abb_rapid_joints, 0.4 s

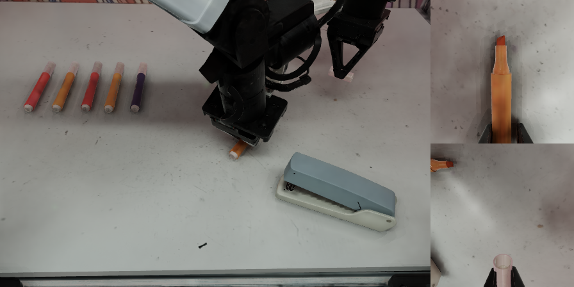R joints 13 113 92 -74 -5 -43, 336 -212 90, -12 6 -99, 81 -57 -14, 14. L joints -58 119 80 -33 -9 -23, 261 -63 14, 29 -17 -94, -54 -84 -2, 19. Camera -142 9 411, 70 -4 -71, -2 -100 3
T_ROB_R: MoveAbsJ [12.9,113.1,91.6,-74.5,-4.7,-42.7], vmax, fine, tool0;
T_ROB_R: g_MoveTo 14.3;
T_ROB_L: MoveAbsJ [-57.6,119.1,79.8,-33.1,-9.0,-23.0], vmax, fine, tool0;
T_ROB_L: g_MoveTo 19.5;

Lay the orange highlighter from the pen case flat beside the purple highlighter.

T_ROB_R: MoveAbsJ [12.9,113.1,91.6,-74.5,-4.8,-42.7], vmax, fine, tool0;
T_ROB_R: g_MoveTo 0.0;
T_ROB_L: MoveAbsJ [-57.4,117.4,81.8,-37.0,-8.6,-22.8], vmax, fine, tool0;
T_ROB_L: g_MoveTo 0.0;
